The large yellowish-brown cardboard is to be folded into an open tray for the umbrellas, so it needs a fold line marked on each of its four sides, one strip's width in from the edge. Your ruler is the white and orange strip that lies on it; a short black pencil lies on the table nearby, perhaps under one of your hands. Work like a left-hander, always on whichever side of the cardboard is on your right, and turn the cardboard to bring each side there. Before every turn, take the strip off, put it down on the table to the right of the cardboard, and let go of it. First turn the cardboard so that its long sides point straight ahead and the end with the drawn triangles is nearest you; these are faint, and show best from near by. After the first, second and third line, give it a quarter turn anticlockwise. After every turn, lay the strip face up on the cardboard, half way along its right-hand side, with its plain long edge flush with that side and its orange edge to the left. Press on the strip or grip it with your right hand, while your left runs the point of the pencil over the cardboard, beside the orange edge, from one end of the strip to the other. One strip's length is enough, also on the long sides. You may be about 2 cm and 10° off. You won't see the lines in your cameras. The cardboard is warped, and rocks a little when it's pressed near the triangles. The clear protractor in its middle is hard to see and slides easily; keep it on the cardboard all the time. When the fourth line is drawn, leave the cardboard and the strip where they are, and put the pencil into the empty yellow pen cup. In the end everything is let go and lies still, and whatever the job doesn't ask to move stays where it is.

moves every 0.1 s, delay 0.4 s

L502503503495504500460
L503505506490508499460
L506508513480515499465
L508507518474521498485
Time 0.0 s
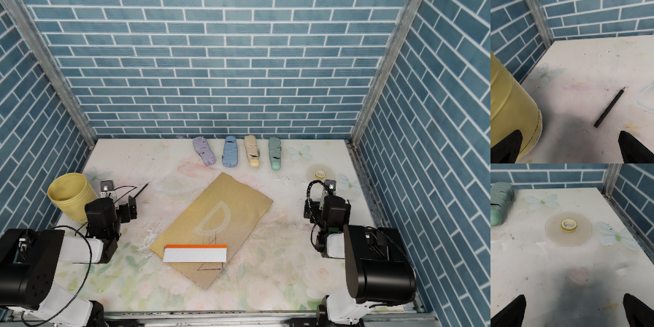C549 R570699381517548586598494484094 L391694377471536589595518525094

L512510519469526498492
L516520512464528497500
L518531506459530497500
L519538501456530496500
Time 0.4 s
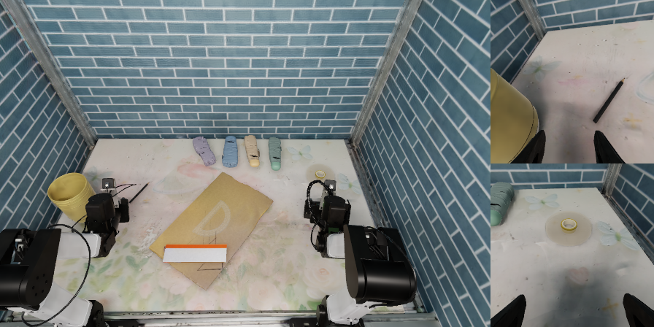C549 R570699381517548586598494484094 L390696380476546585597519517044

L518536497457530496500
L518531495458530496500
L516526491465525496500
L513522488471520496500
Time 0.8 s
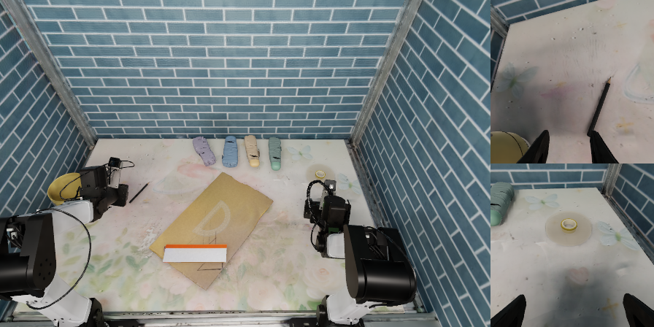C549 R570699381517548586598494484094 L392696391496569572598518488040

L510516481479513496500
L507510482486508497500
L505505485492505497500
L504502492495503497500
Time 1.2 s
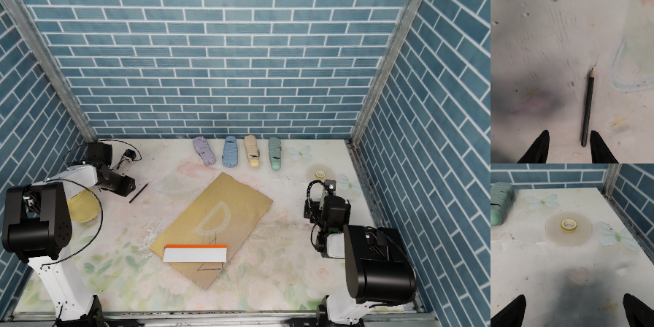C549 R570699381517548586598494484094 L395703397512589544591508460040

L503501496497502497500
L502500497498502498500
hold
hold
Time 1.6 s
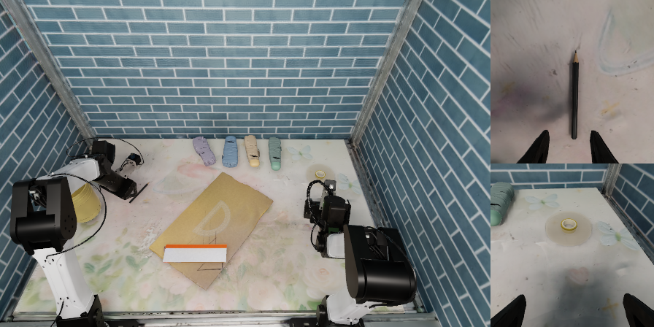C549 R570699381517548586598494484094 L397706393515594531588501453040

hold
hold
hold
hold
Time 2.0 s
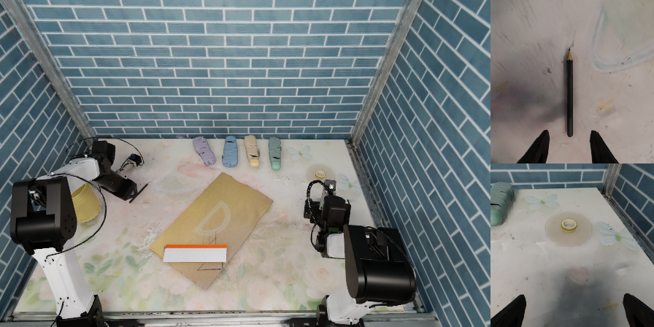C549 R570699381517548586598494484094 L397706393517594529587499451040

hold
L500503501500500500490
L499506501500500500490
L499509501500500500495
L499510501
L499510501
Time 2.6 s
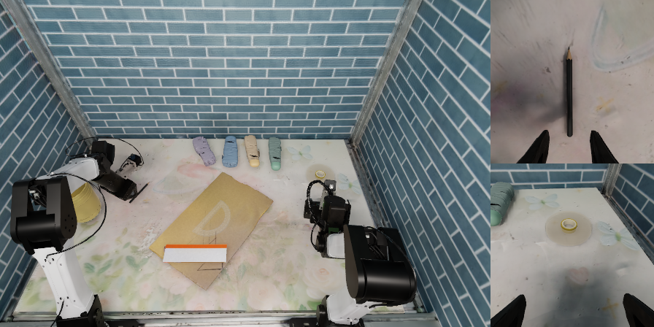C549 R570699381517548586598494484094 L397706392518594529587498451038

L499510500
L499512499
L500514497
L500516496
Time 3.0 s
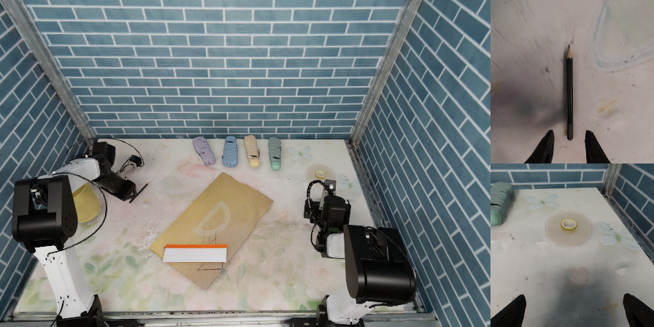C549 R570699381517548586598494484094 L397708393518594528587498451031

L500516496
L500516497
L500515497
L500515497
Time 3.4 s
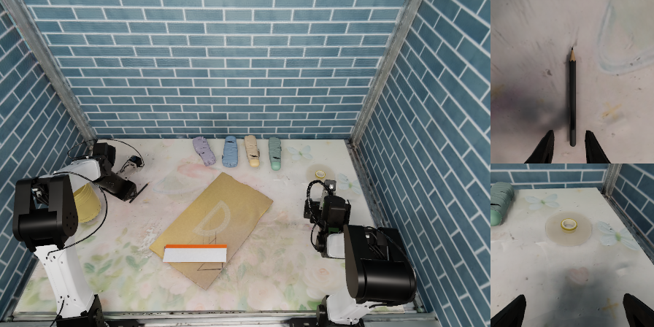C549 R570699381517548586598494484094 L397710393518594529587498451031

L501515497
L501515497
L500516497
L501517496
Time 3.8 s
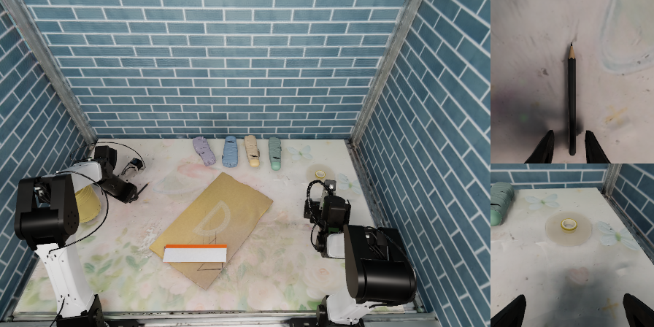C549 R570699381517548586598494484094 L397712393518594529587498451031

L500500500500500500500
L500500500
hold
hold
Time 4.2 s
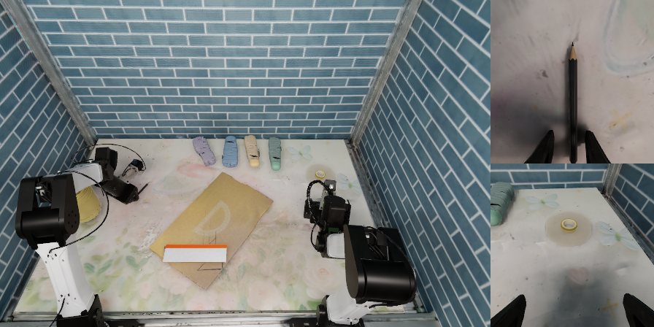C549 R570699381517548586598494484094 L397714394518594530587499451031

hold
hold
hold
hold
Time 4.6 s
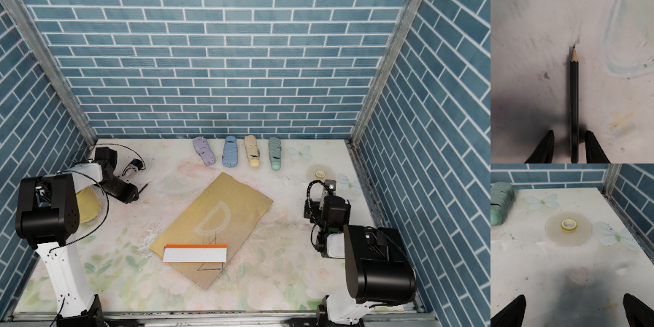C549 R570699381517548586598494484094 L397714394518594530587499451031

L500501500500500500469
L500502500500500500469
L500502499500500500489
L500502499500500500495
R490498497498499505460 L500495499500500500495
R480496494497498511460 L500488499500500500495
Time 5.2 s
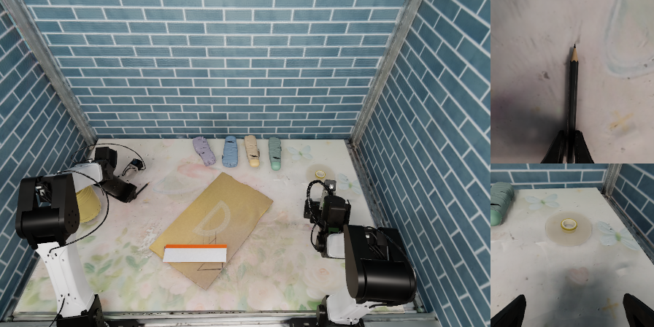C549 R570699381517548586598494484094 L397714394518594530587499451009

R460489490494496521466 L502462498
R446483487493496529487 L504437497501501500495
R438483485490495535493 L524432488502504500495
R436487482487496537500 L545436475503506500495
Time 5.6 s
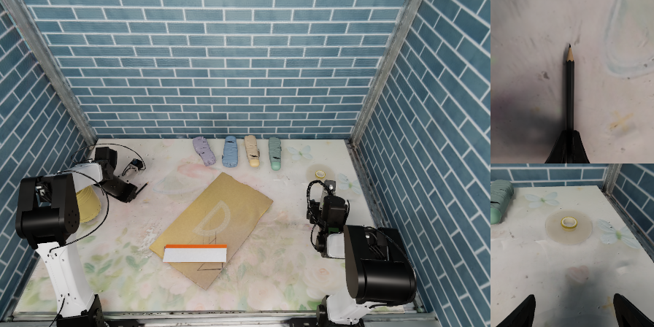C549 R569699381516550585599495484065 L397714394518594530587498451006

R436493479484496538500 L563459461501508500495
R434495477484496539500 L571481454498507500495
R434493477484497539500 L567496452497504501495
R433491479485497540500 L562498456498502501495
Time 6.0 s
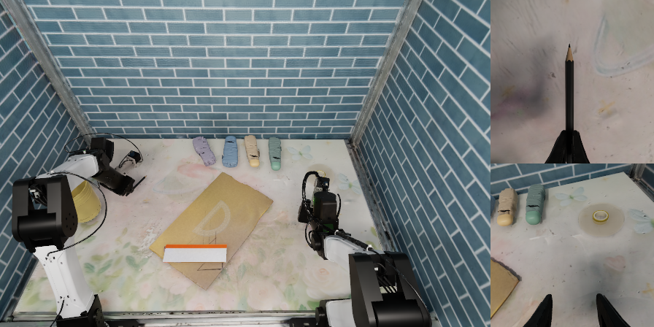C549 R553693377498556583598518490042 L399702394519594530586498449006

R433488481487497540500 L560494460501501501495
R432487483488497540500 L561490466504501500495
R432488485489497540500 L562490468505501500495
R431492485488497541500 L562491468505500499495
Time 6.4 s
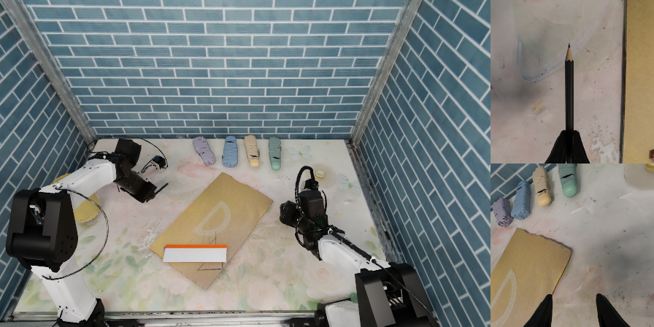C549 R536693371475562574588546491042 L421696383523594525579497439006

R432495484488497541500 L562493467505500499495
R432491485489497541500 L561493467504500499495
R443484491493498536500 L549491475504498498495
R453478497497499532500 L537492484504496498495
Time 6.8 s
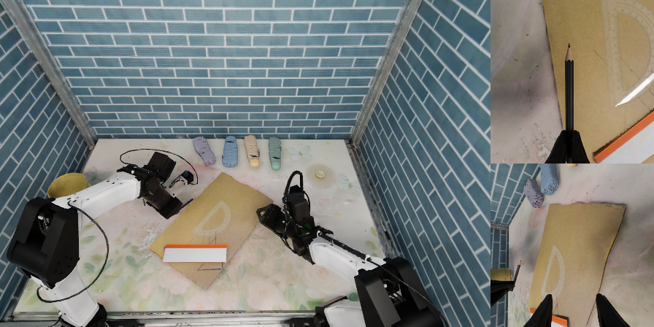C549 R513693364447557562564575485042 L446697367524595520572497430006

R464478508501501523489 L520492498504494498495
R468484515502501515490 L509492506505494499495
R470489519503501510495 L503493508504495499495
R469489524505501508500 L502493508504496499495
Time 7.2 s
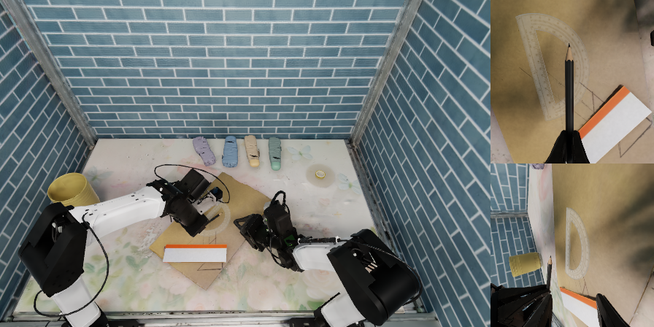C549 R494698357428547551539588474042 L466697354525595517565496424006

R474489522505502506500 L502493508504496499495
R480491518505502505500 L503493507504497499495
R487489513505502504500 L502494506503498499495
R492489510504502504500 L501496504502498499495
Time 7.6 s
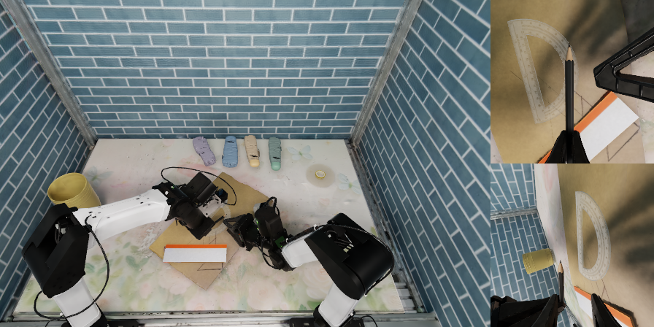C549 R486698358423540549529591471032 L469697353525595519567497426006

R495489508504502503500 L501497502
R495489507503502503500 L501498501
R495490507503502503500
R495490507503502503500
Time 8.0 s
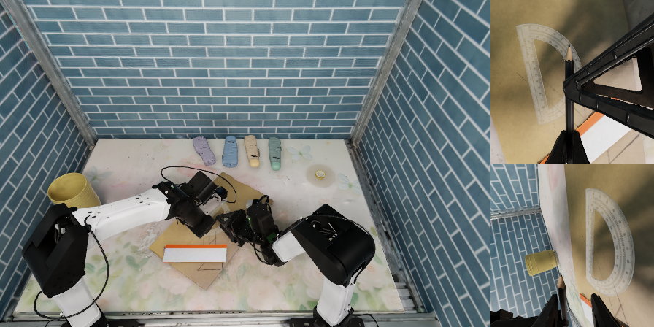C549 R480699362422537550526592472032 L469696355525594522569498428006

R496491506503501502500
R498495504
R499498501
hold
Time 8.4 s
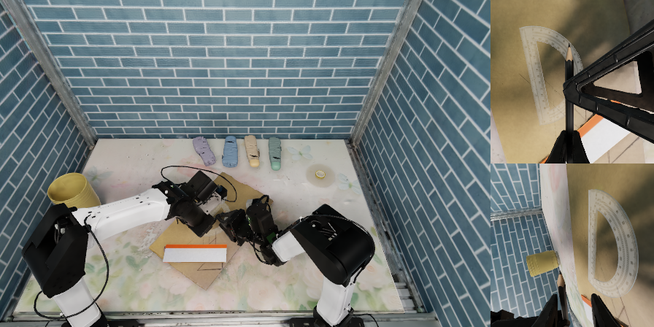C549 R479698363422536551525593473032 L469696355525594523570499429006

hold
hold
hold
R500501500500500500467
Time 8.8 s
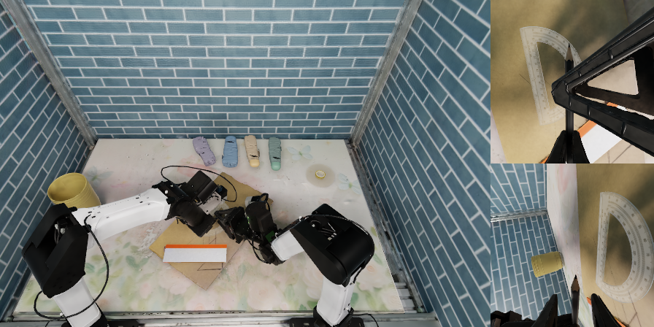C549 R479696364422534552523594475032 L469695355525594523570499429006

R500501500500500500467
R500501500500500500488
R500500499500500500494
R500500499500500500494
R500500500500500500494
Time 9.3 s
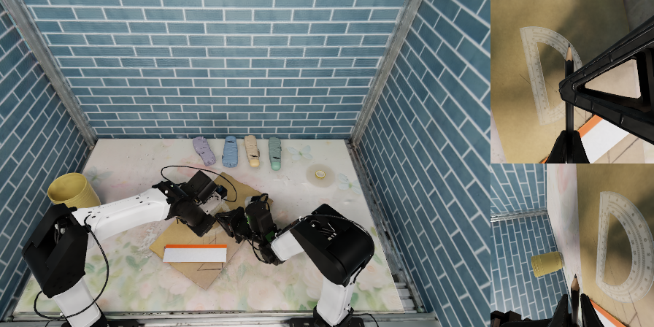C549 R479696364422534552523594474009 L469695355525594523570499429006

hold
hold
L499500499500501500521
L499500499500501500521
L499500500500500500516
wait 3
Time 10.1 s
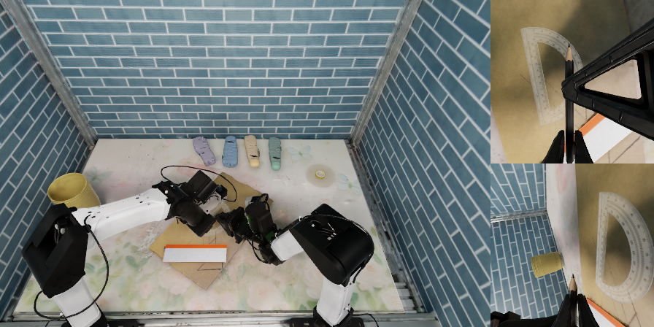C549 R479696364422534552523594474006 L469695355525594523570499429010

L500501500504500496500
L500502501508500492500
L501505501515501485500
L504505504520501479500
L509503509525501474500
L515498514528501471500
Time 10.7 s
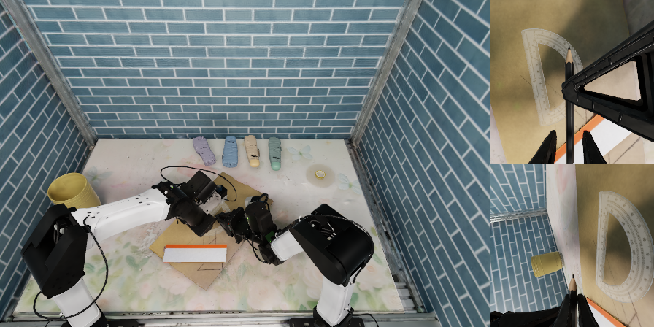C549 R479696364422534552523594474006 L469696355526593524570499429026

L518492518526501473500
L518486519523501476500
L517481518518501482500
L513482514512501487500
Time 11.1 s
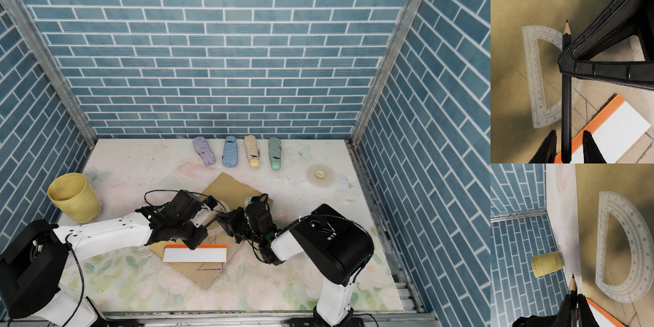C549 R479696364422534552523594474006 L467701352539584538570500428026

L508487510507500492500
L504494505504500495500
L501498502502500497500
hold
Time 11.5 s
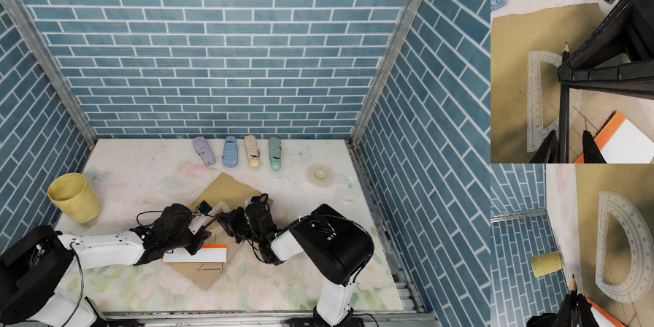C549 R479696364422534552523594474006 L470701354553567551569500428026

hold
L499502500
hold
hold
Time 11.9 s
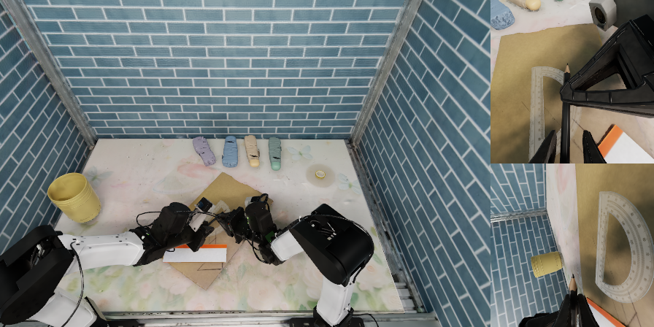C549 R479696364422534552523594474006 L471699356556562554569501428026

hold
L499502500
L498503501499500501474
L498503501499500501474
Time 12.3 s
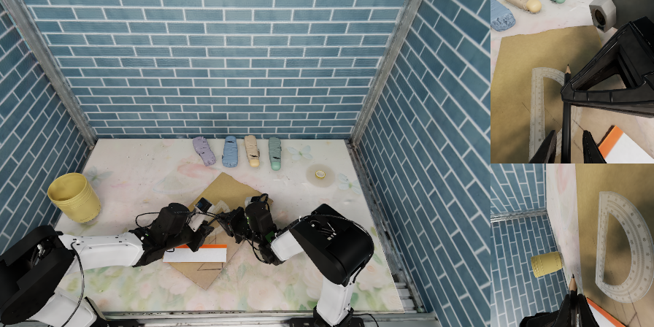C549 R479696364422534552523594474006 L471699356557561555569500428026

R500500500500500500539 L499503500500500501491
R500500500500500500539 L500503499499501501495
R500500500500500500526 L500503499499501501495
L500503500500501501495
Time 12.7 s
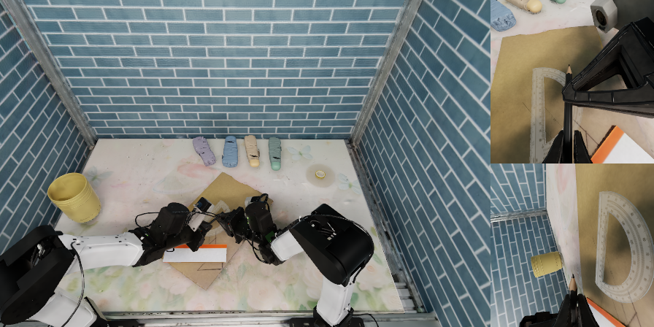C549 R479696364422534552523594474006 L471699357557561555569500428009

L499503500
L499503500
R500500500500500500531 L488502502
R500500500500500500531 L477501505500501500495
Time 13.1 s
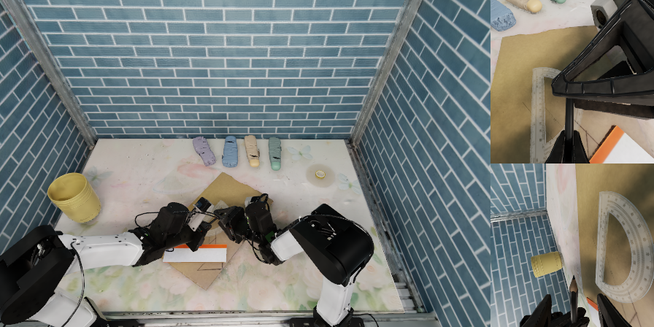C549 R478696364422534552523594474044 L471699357557561555569500428006

R500500500500500500517 L457500509501507498495
L447494511504514495495
R498501497503493495500 L442491510506520494495
R495501494506486490500 L446492505507526493495
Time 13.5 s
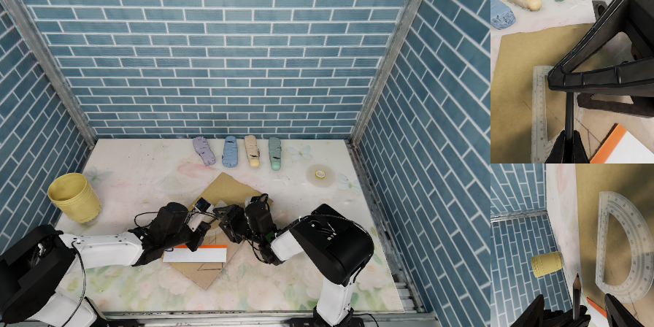C549 R478696364422534552523594474066 L469700357557562554569500428006

R490503487510473481500 L452500500506530493495
R487503481513463474500 L455508497505532493495
R486503475515456470500 L469510496505530493495
R487506469516452467500 L480505494505526493495
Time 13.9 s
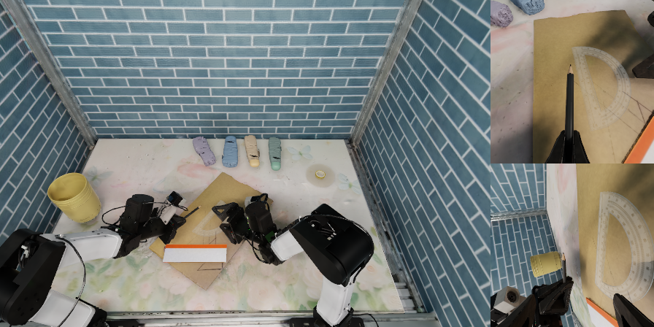C549 R478696364422534552524594475075 L450702363558561554569498428006

R490512464515450465500 L497498489505520494495
R494516460514449463500 L506495489503514495495
R495521456512449461500 L509494490501509495495
R499528454511449459500 L507494493500506496495
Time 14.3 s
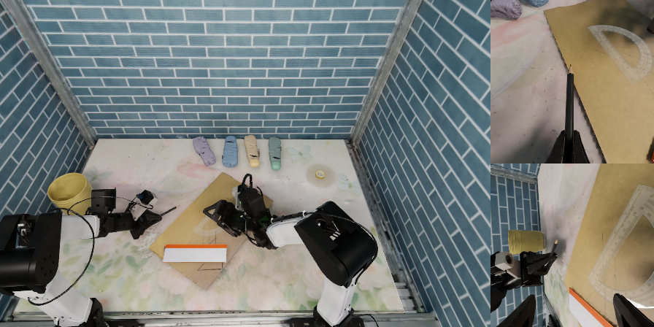C549 R474695364418544536546589497075 L428706368569558544555498416006

R504529455510450458500 L505495496499504496495
R509527458511452457500 L504495497498503497495
R511523461512452457500 L503496498498502497495
R513520463513453457500 L502498498
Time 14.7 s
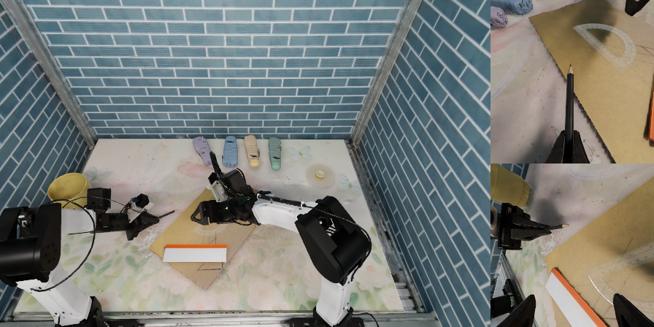C549 R465692360426566510563563546075 L427707367576554536542501409006

R515517465513453457500 L501500498
R517516468514454456500
R521513474511461462500
R524510479508469467500
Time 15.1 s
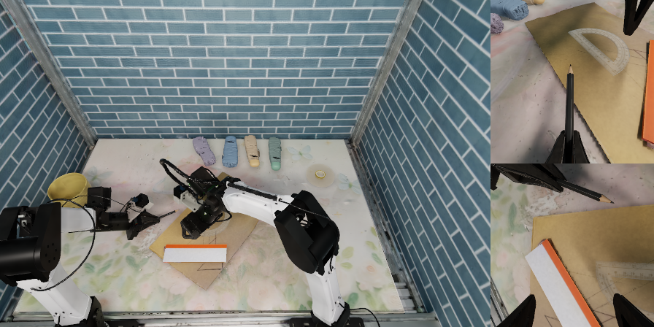C549 R459696353449586497552534579075 L428706366579552533539500408006

R528507486503481475500
R526504491500490482500
R523503493498496488500
R519503493497498491500
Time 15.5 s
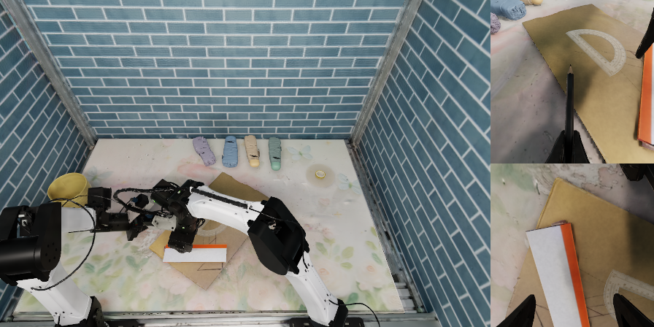C549 R454699345481598500517503599075 L428706366580551532538498408006

R515503492497499493500
R515503492496500493500
R513503492496500494500
R510502493497500495500
